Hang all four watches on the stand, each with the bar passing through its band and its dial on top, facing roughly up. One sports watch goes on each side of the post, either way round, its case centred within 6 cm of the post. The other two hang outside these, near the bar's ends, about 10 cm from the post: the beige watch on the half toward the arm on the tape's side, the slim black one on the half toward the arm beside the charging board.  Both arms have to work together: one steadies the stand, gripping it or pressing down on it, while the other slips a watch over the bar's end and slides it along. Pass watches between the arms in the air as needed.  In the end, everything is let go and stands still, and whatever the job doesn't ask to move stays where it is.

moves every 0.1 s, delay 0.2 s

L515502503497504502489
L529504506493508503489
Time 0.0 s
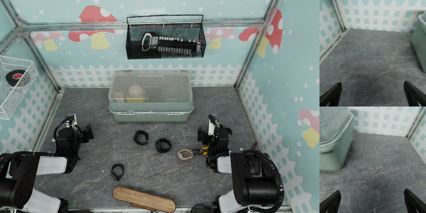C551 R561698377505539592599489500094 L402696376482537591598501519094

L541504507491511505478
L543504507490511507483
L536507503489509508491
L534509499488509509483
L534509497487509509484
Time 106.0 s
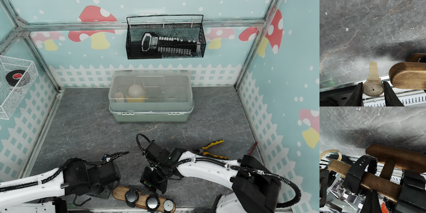C551 R482698299444576466582544464000 L446697303503598519598501479031

R505511498498500496500 L522497499501499497500
R505511497498500496500 L521497500501499497500
R506511498498500495500 L521497500501498496500
R506511498498500495500 L520496500502498496500
R506511497498500495500 L519496500502499497500
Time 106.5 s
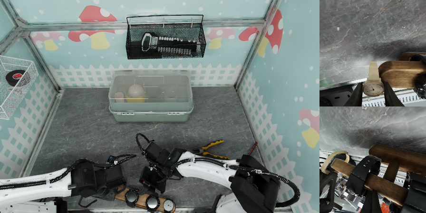C551 R481698299443575466581546465000 L453697302503598519598501479031

R507511497498500495500 L517496501501499497500
R507511497498500495500 L516497501501499496500
R507511497498501495500 L514499501501499497500
R507511497498501495500 L513499500501499497500
R507511497498501495500 L513499500500499497500
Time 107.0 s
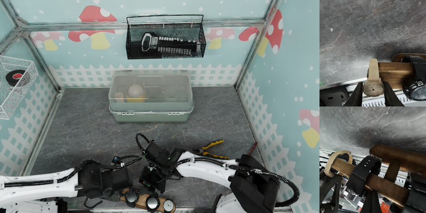C551 R481698299443574466581546465000 L456697301503598520598501479031

R507511497497501495500 L514499500500499497500
R507511497497501494500 L513499501501499497500
R507511497497501494500 L511499501500500497500
R507511497497501494500 L508498501500500497500
R507511497497501494500 L507497501500500497500
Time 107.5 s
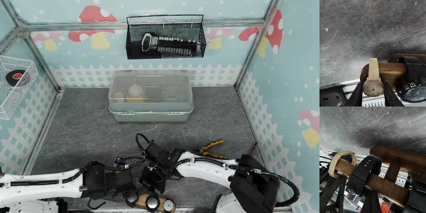C551 R481698299443574466581547465000 L459698301503598520598501479031

R507510497498501494500 L506497501500500497500
R508511497497501494500 L506497501
R508511497497501494500 L506498501
R507510497498501494500 L505498500
R508511497497501494500 L503499500
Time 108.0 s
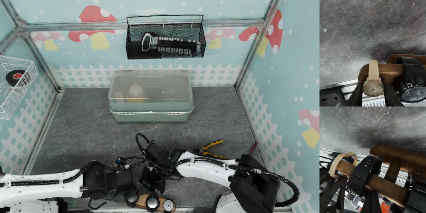C551 R481698299443574466581547465000 L460697301504598520598500479031

R508511497498501494500
R508511497497501494500
R508511497497501494500
R508511497498501494500
R508510497498501494500
R508511497498501494500
R508511497497501494500 L500500500500500500514
R508511497497501494500 L500500500500500500512
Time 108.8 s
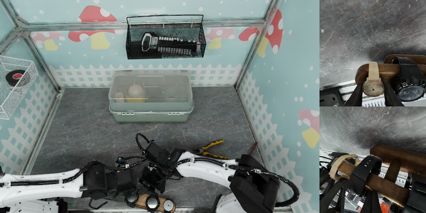C551 R481698299443574466581547465000 L461697301506598520598499479031

R508511497497501494500 L499500500500500500508
R508511497498501494500
R508511497498501494500
R508511497497501494500
R507495497497501494500 L497486497
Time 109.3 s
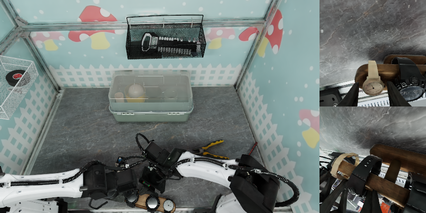C551 R481698299443574466581547465000 L461697301506598520598498479043

R507479498497501494500 L495472494
R513468504498501494513 L481468497500499501500
R516462510499502495513 L468474499
R519463512500502497508 L458485501499499505500
R522472513500501498528 L464493501499500506500
R522480510499499500527 L473500500499501507500
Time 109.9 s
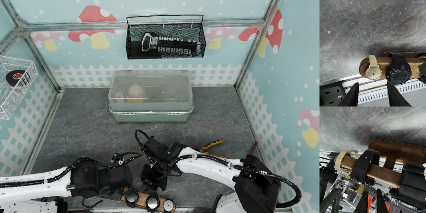C551 R484691301447578465584540463012 L457686301511597522598494480043

R520485509499499501514 L480505499499502506500
R515485506500498503500 L483506500499501505500
R509483505500497505500 L485505500499501504500
R506481504501497505500 L487503500499501503500
R505481505501498506500 L488504499499501503500
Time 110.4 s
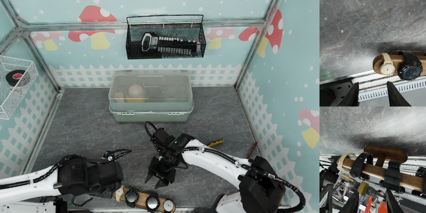C551 R492689305450579465585537462039 L452685302508597521598496480043

R504481505500499506500 L488504499499501503500
R505482505500499505500 L488505499499500503500
R502482503500499505500 L489504499499500503500
R500483502500499505500 L490505499499500503500
R498484500500500505500 L491505499499501503500
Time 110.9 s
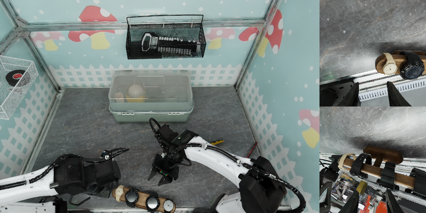C551 R495688308449579465585538464039 L450685302509597521598496480043

R498485501500500505500 L492505499499501503500
R497485501500500505500 L492505499499500503500
R497485501500500505500 L492505499499500503500
R497486501500501504500 L493504499
R498490500 L496502499
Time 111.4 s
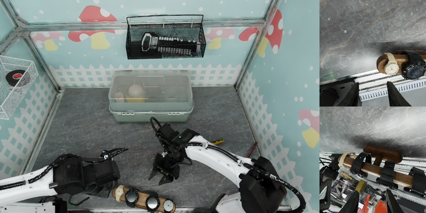C551 R495687308448578464585540465039 L449686302508597521598497480043

R499495500 L498501499
hold
hold
hold
hold
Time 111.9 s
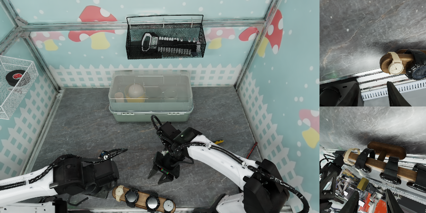C551 R494684308446576464583542464039 L448686302506598520598498480043

hold
hold
hold
hold
hold
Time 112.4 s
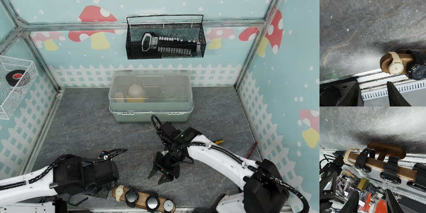C551 R494684308446576464583542464039 L448686302506598520598498480043

hold
hold
hold
hold
hold
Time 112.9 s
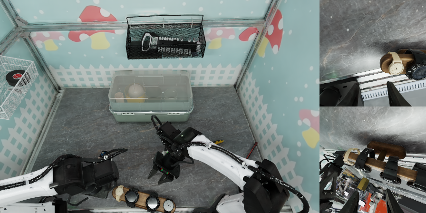C551 R494684308446576464583542464039 L448686302506598520598498480043

hold
hold
hold
hold
hold
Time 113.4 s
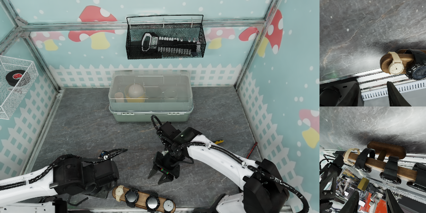C551 R494684308446576464583542464039 L448686302506598520598498480043

done
